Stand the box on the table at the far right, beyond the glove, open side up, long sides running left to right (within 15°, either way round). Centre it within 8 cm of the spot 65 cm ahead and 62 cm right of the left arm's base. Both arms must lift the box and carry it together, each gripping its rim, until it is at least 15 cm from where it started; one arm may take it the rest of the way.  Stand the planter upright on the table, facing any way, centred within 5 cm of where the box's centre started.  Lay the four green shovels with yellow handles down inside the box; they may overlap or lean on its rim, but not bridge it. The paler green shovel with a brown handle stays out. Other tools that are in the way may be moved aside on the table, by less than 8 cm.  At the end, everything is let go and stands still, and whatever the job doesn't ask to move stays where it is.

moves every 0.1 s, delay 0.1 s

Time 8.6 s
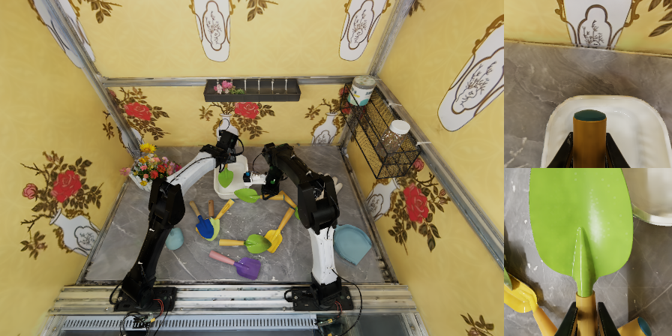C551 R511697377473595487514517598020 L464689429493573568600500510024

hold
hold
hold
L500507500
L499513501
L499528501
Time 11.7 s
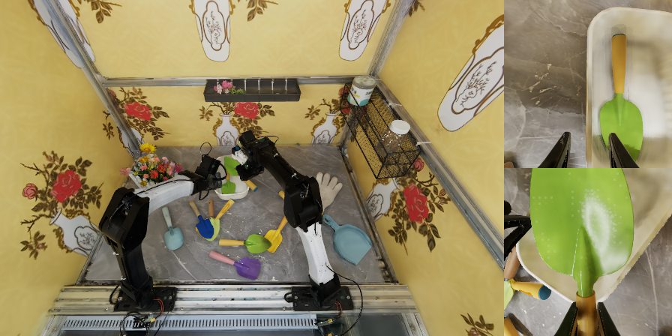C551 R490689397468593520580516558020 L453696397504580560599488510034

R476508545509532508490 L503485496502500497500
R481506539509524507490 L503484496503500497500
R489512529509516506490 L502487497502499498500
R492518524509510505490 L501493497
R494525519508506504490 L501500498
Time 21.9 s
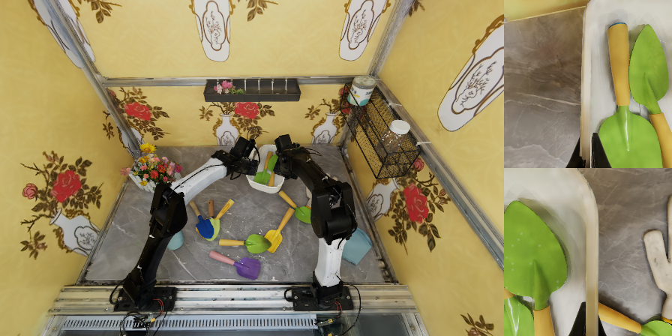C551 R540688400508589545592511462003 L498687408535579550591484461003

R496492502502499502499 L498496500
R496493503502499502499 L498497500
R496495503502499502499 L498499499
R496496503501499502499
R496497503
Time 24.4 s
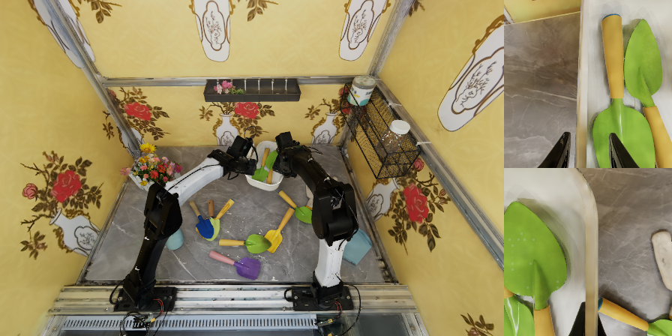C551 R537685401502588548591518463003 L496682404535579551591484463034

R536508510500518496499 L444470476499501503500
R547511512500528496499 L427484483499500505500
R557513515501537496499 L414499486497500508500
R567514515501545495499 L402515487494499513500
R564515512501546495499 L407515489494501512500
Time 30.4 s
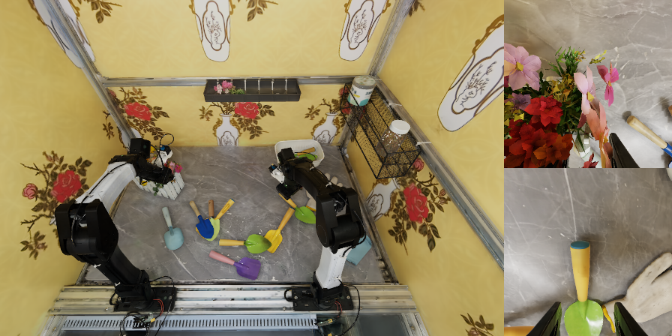C551 R540697383505597525576480562052 L407681392517589543594499466035

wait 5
R498505504 L500504502
R497509506501499500500 L499507504
R496521511501497500500 L499517507
R494533514500496500500 L500526509
R495545512499496500500 L501533508
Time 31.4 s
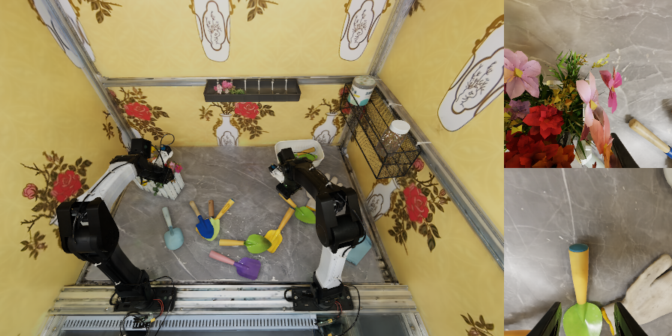C551 R540698384505596526576479562052 L407683394516588544594499466035

R495548510499497500500 L501539506
R496541509 L501537504
R496534510502498501500 L501532505
R496527509502498502500 L501523503
R497524507 L500517502
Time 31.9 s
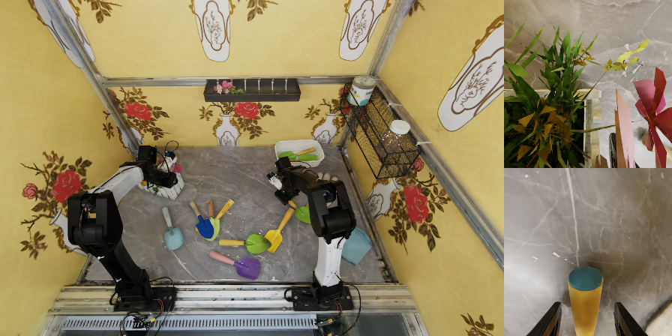C551 R539713386505597524574480564052 L407695397517589543594499466035

R497519505 L500512499
R497519505 L500511497
R498519502 L500511495
R498519501 L501511494497499500500
R498519501499500500460 L501512494497499500465
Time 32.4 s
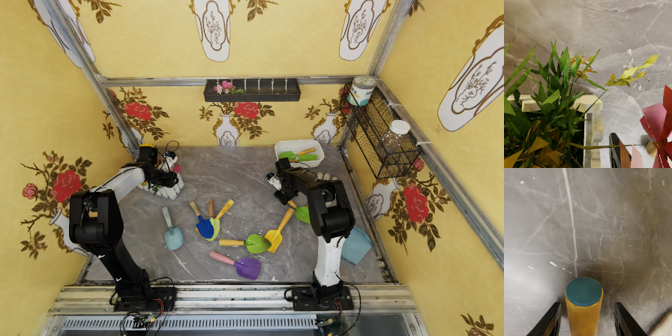C551 R539714387505596527573478564052 L407695399517587546594500467035

R498519501499500500460 L500512493497499500465
R499517499498500500465 L500510494497500500484
R501514498498500500478 L500510492496500501491
R502507499498500500478 L500511490495500500493
R503501499498500500478 L500510490495500500493
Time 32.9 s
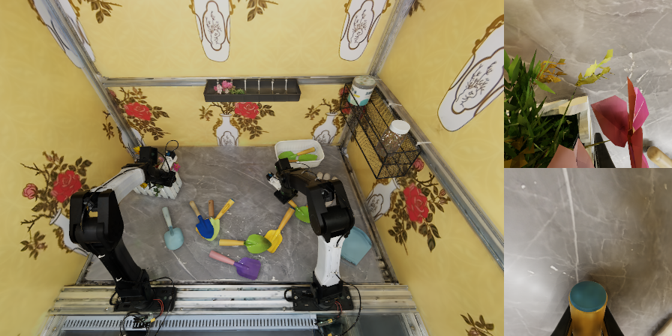C551 R538715388504596527573479564024 L407695400516587547595500468007

R504484501 L501504490495501500494
R506466503499499500490 L501498489495501500494
R507446515502495499490 L501488488495501500494
R508432525506491499490 L501478487495501500494
R508434542511483499490 L501474488496500500494
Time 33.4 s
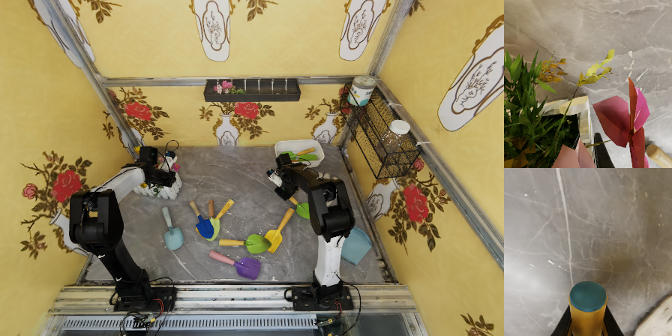C551 R539708390504596527572478566024 L407695399516588545595499468006

R507443552514477498490 L501471491
R507461561517470496490 L501471496
R505479568518465495490 L501472500504500500495
R503491573519463494490 L501472502505500500495
R502489580522461495490 L501472503506500500495
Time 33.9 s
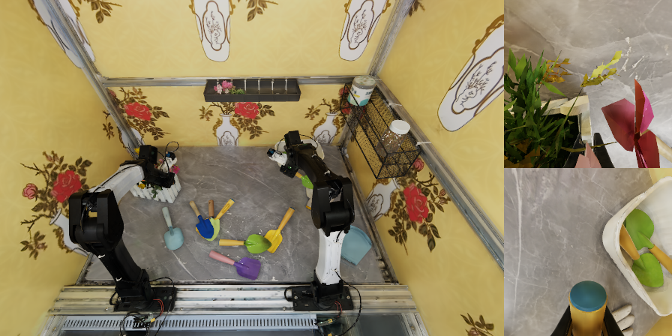C551 R541691413496589545550463578024 L407695395516591539595497468006

R500481582524463497490 L501472503506500500495
R499475581524466498490 L501472503506500500495
R497477563519474498490 L501473505506501500495
R495481544514480499490 L501476509507501501495
R495488519507487499490 L501482511507501501495
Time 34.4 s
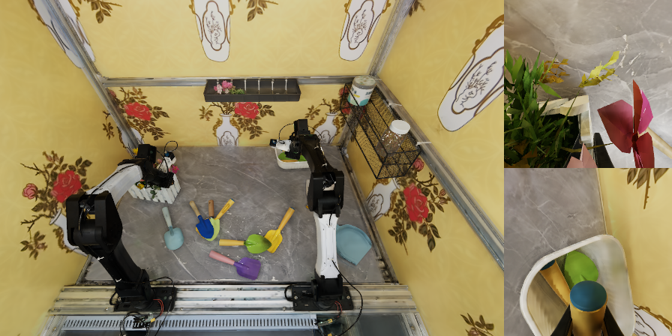C551 R543688442480577561519442580024 L407692394516591538595496469006

R496491507503492500490 L500490508505501501495
R499493501501495500490 L500498505503501501495
R500493502501497501490 L499500505
R501494503 L499500505
R501495503 L499500504
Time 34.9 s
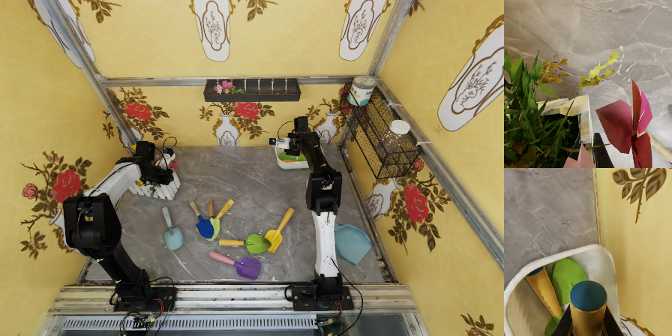C551 R541687444476576561511440579024 L407688395516589542595498468006

R502496503 L499501502
R502497502
R501498501 L500502500
L500503499
L500503499
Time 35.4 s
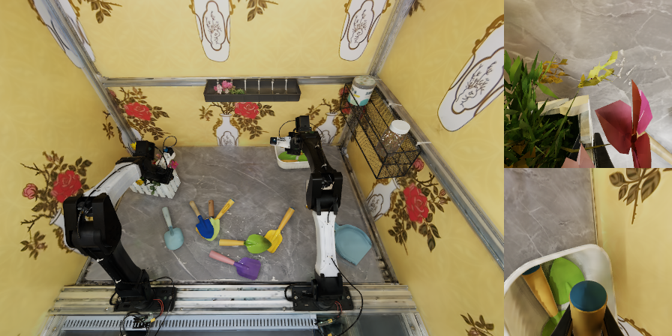C551 R541686445474575561511439579024 L407687396516589543595499467006

L500503499
L500503499
L500502499
L500502499
L500503499
L500502499
L500502499
L500502499
L500502499
L500502499
L500502499
L500502499
L500502499
L500502499
L505502499
L511502499
L526502500499501499495
L539502500
L549502501500501500495
L553501502
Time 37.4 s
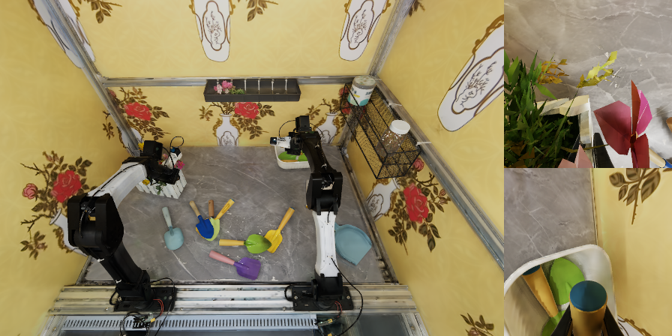C551 R541686445474575561511439579024 L417687396519589542593498463006

L553501505500499500495
L551501507500498500495
L550499510501498501495
L550496510502498501495
L551495510502498501495
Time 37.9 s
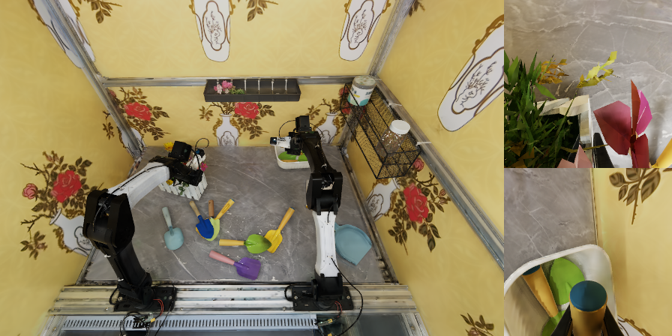C551 R541686445474575561511439579024 L441689395522589539590497457006

L551496510501498501495
R501504500501500499490 L550498510500498501495
R503509499500499497490 L549500508500498502495
R504519498500498494490 L548501507499498502495
R505522498501496491490 L547501507499498503495
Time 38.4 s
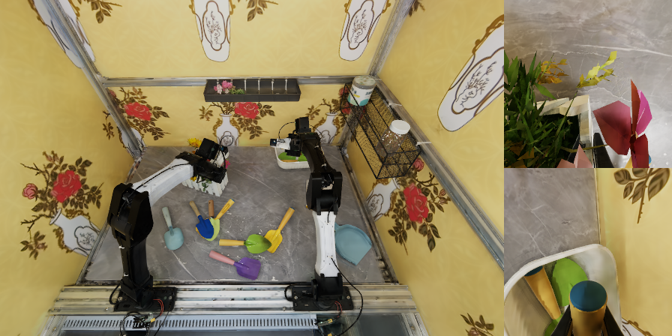C551 R541689445475576560510440579024 L466688398525588540588497452006

R504528499501496491490 L547503508499498503495
R504527502502496491490 L547505508499497503495
R503521505504497493490 L541513506498497503495
R502521506503498495490 L536519504498497504495
R500519504502499497490 L521526502498496504495
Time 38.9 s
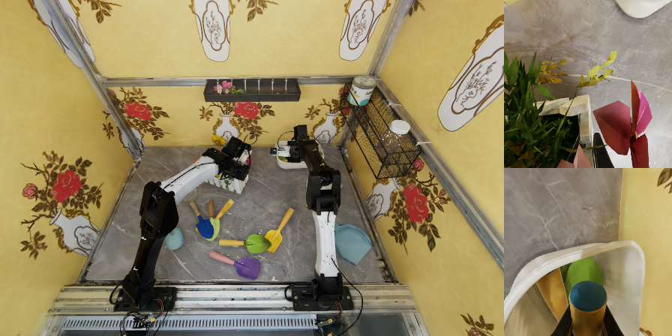C551 R543700444479578559501440580024 L489689401528587540585496448006

R499515504 L510530502498495505495
R499514502 L500526503499495504495
R498512500 L496521506501495503495
R498510498498500499517 L496517505500496502495
R499509497498500499517 L495517503499496502495
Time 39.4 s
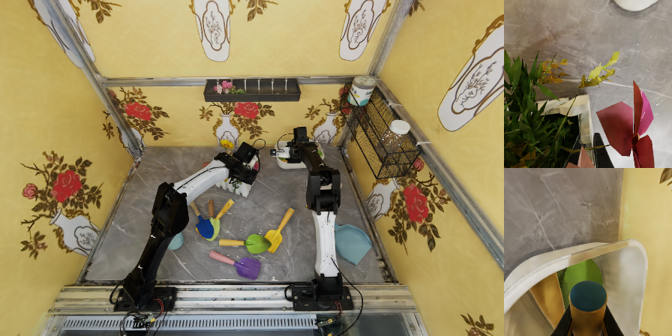C551 R544701445480576561500437578024 L495695401525588540586499448006

R500500493498500499514 L496515501498497501495
R500492489 L496515501498497501495
R499475482 L496513501498497501531
R498457477497500501500 L496512501498497502531
R490446463496500502500 L495507498497497502522
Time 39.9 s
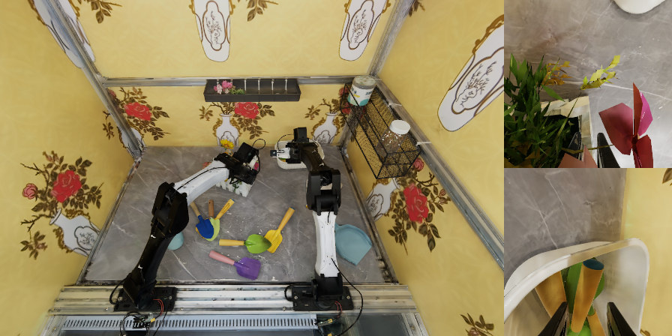C551 R544700444481577561499438579039 L495695402526587541586499449023

R481441453496500503500 L494502496496497502500
R468456437493500504500 L492489493496497502500
R460474427491500506500 L491476489496498502500
R457493421488501507500 L482467484496497503500
R459502421487502508500 L473461480495496503500
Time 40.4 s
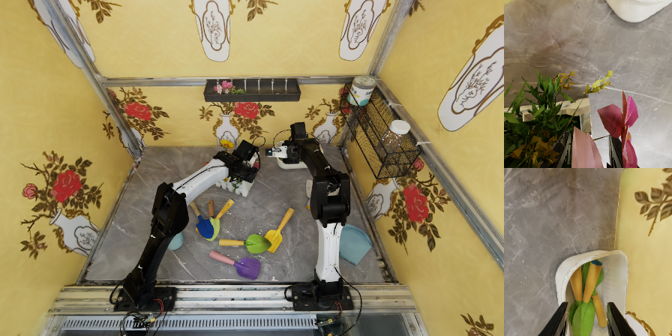C551 R534684424477579556498442581039 L495691402526587542586499449034

R462502425488503509500 L453460479496493503500
R462499427489504509500 L439458481497490501500
R461497428489504510500 L420467487497485501500
R460496428488504510500 L410477496497481501500
R460499426487503511500 L408488500497478501500
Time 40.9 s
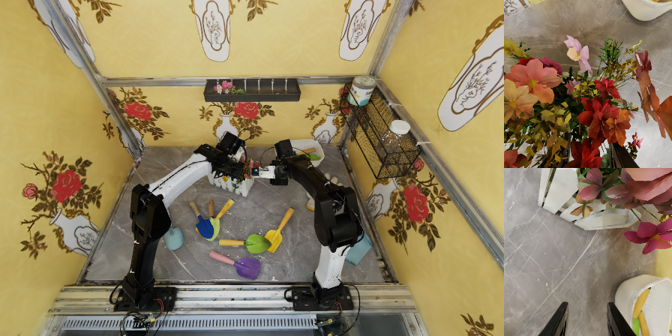C551 R517687395470585543501455589039 L478677397522588543590499456034

R461501424486504511500 L412493501497477501500
R461504421485504511515 L415492502498477500500
R461503421485504510515 L416489502499477500500
R461503422485504510508 L415487501499478500500
R463504423485505509500 L415488500499479500500
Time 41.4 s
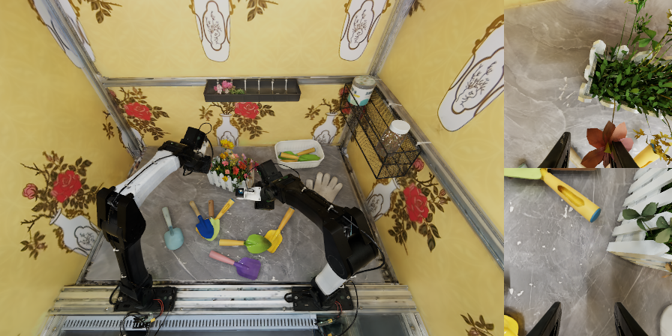C551 R500688366461586531503467594053 L443674400508588546599500484034

R464507425486505508500 L426490498498483500500
R465510427487506508500 L436494495497486500500
R472515441490507506500 L460497491497492500500
R479519455492508505500 L478499489496497500500
R488515477495509504500 L492499487496500500500
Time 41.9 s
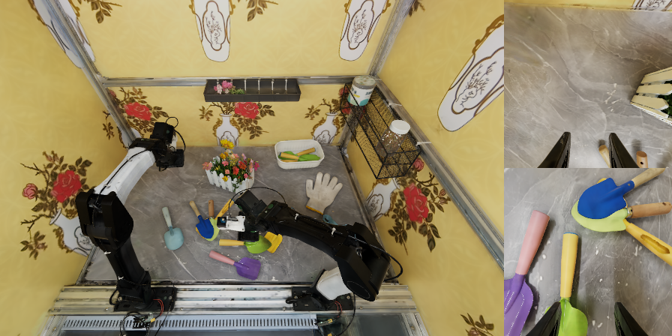C551 R484693336454587517502481598053 L416671404498587549600500505034

R494510491497508503500 L496499488496500499500
R498502500499507503500 L499499488496500499500
R500501500500505502500 L499499488496500499500
R503502500499504500500 L499499488496500499500
R504502498499503500500 L499499488496500499500
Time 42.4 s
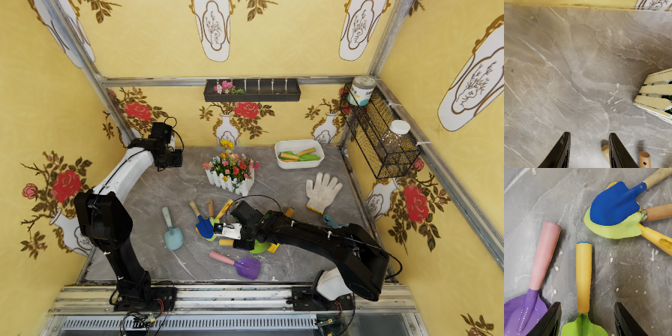C551 R482696333452586518508483598053 L415671404498588548600500505034

R503501498 L499498489497500499500
R503501498 L499498492
R503500498 L499499496
R502499498 L499502498
R501499498 L498504500
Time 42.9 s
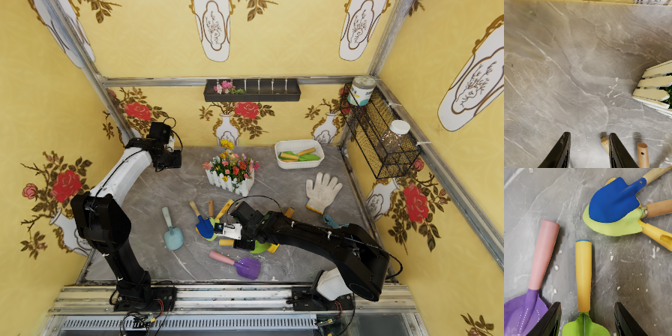C551 R482696333452586519510484598053 L416670401499589546600499504034

L498503500
L499503501
L500503501
L501502501
L500502501
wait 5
R499506501500500496500
R498510502501500493500
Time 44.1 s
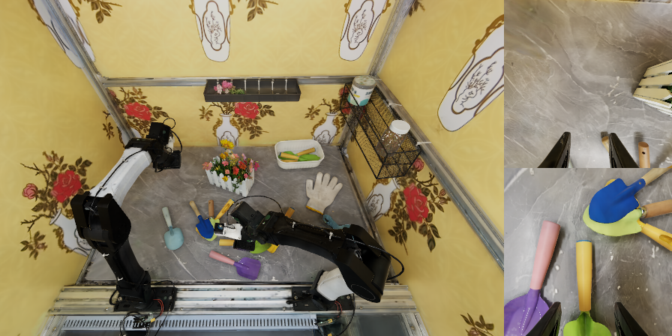C551 R482696332452586519510484598053 L415670400499589546600499505034

R494521504502501488500
R490529508503501484500
R489533511503502487500
R492534512503503491500
R494530511503503496500
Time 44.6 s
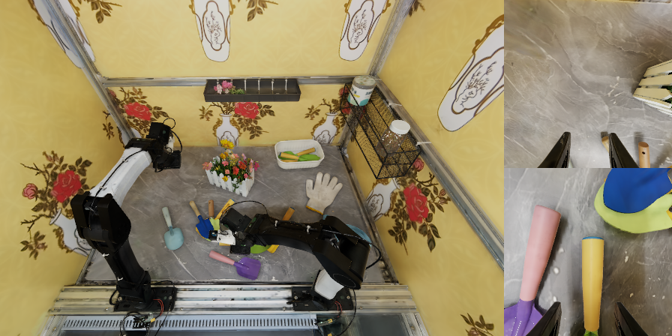C551 R481707332466592518506483598053 L415670400499589546600499505034

R492527510503502500500
R493524507
R494521505
R500500500500500500500
R500500500
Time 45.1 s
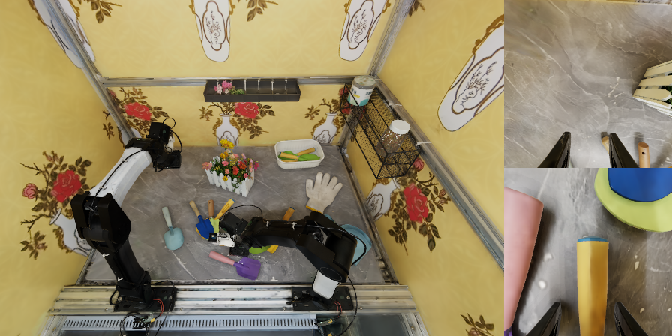C551 R480714333468592521507480598053 L415670401499589546600499505034

R503501499
R503501499
R503501499499500499460
R502501499499500499460
R502501499499500499465
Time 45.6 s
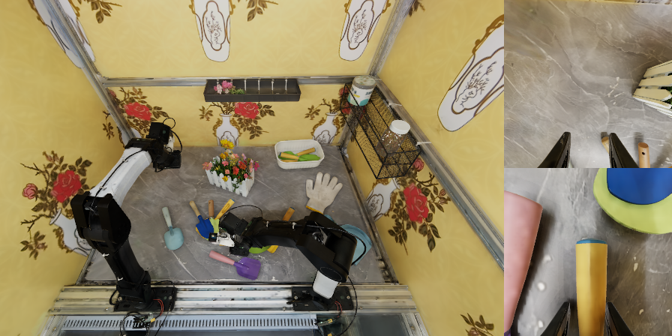C551 R480714333468592521507480598029 L415670401499589546600499505034

R501500499500500499480
R501500499500500499480
R501499499500500499480
R501490499
R501480500
R503459507
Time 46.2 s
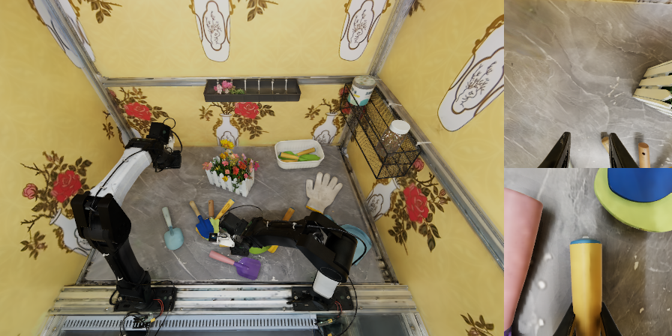C551 R481713333469593520507481598021 L415671401499589546600499505034

R503442515
R512437532502500503490
R525444545
R538466556
R542480559498496498490
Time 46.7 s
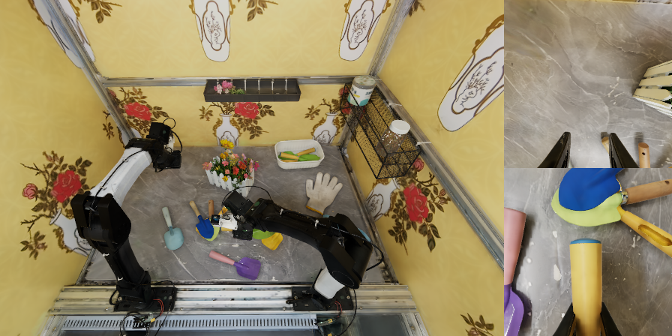C551 R486694344468592523511479597021 L415671401499589546600499505034

R541490562499494499490
R538497564499492499490
R537500565501491500490
R535498566503491502490
R535496568508492503490
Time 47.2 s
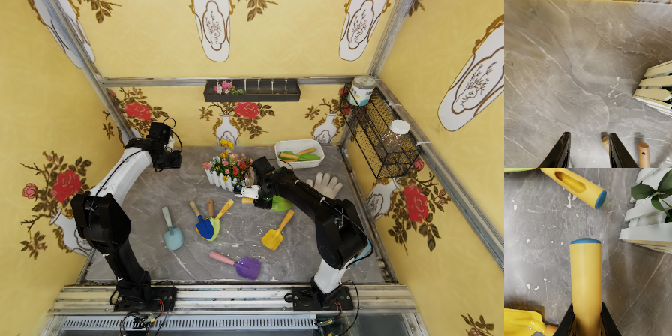C551 R505690370471593523513480597021 L415671401499589546600499505035

R535495570511493504490
R535496572515493504490
R535495576518494505490
R535494579520494505490
R535492582522495505490
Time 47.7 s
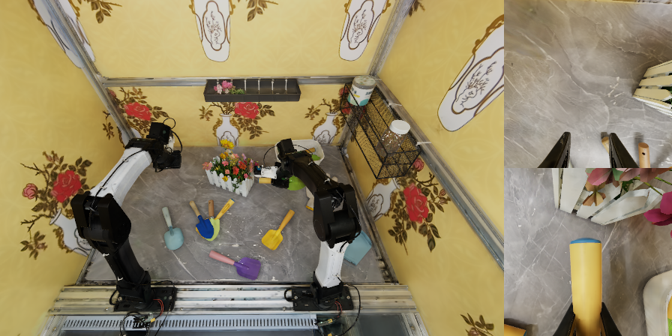C551 R523690396469589532513470595021 L415671401499589546600499505035

R536490584522495505490
R537490584523495505490
R538490583522496505490
R538491581521496505490
R533491572517496504490
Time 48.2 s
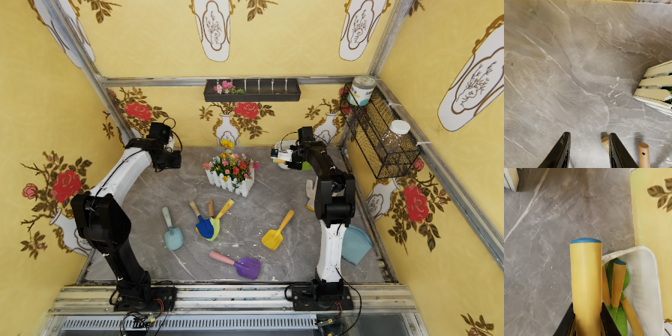C551 R540688425465579550515452586021 L415671401499589546600499505034

R528492562515496503490
R516495540510495502490
R508499522506496502490
R502501509502496502490
R500502506502497501490
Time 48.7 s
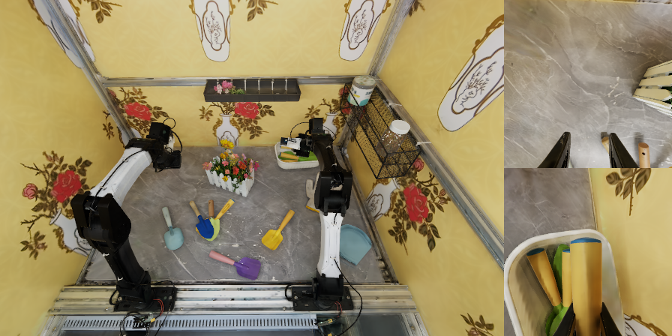C551 R549686442463571560515441579021 L415671401499589546600499505035

R501502506502497501490
R502503506502498501490
R502503507503498501490
R502503508503498501490
R503502507503499501490
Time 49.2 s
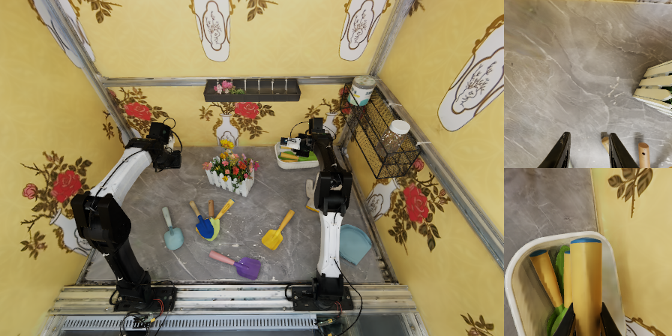C551 R549686442462571559514442580021 L415671401499589546600499505035

R503500507503499501490
R502497505
R501496504
R499497502
hold
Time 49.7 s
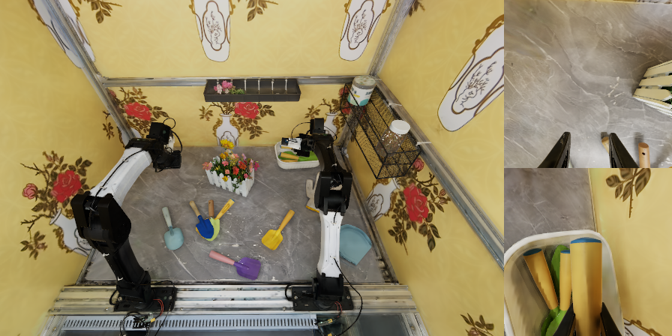C551 R549687444461570560514440579021 L415671401499589546600499505035

hold
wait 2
R500506500
R500512501
R501525502
R501540502
